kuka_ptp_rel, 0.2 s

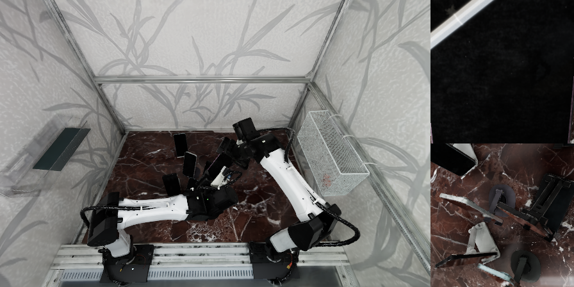R joints 27 85 94 -65 -9 53, 312 -114 293, 43 41 -81, -27 -80 -54, 93. L joints -74 100 76 -27 -61 -12, 252 -52 224, 93 -5 -37, -26 -80 -54, 71. Camera -123 -57 890, 64 -1 -76, -1 -100 0

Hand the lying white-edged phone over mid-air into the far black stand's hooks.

R: PTP_REL {A1 -0.16, A2 0.13, A3 0.21, A4 -0.14, A5 -0.38, A6 -0.06}
R: GRIP(94.0)
L: GRIP(56.5)
